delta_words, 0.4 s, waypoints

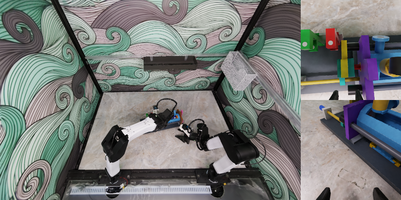R 185 855 385, -82 40 40, 45 2 89, 53. L 30 782 445, -6 81 58, 99 -4 16, 22. Camera 905, -2 77 64, 100 2 0

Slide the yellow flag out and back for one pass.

R left 1 up 8 near 6 tipaway 2 ccw 2 tipleft 2 open 1 L left 6 up 3 away 5 tipaway 1 ccw 2 tipleft 2 close 1
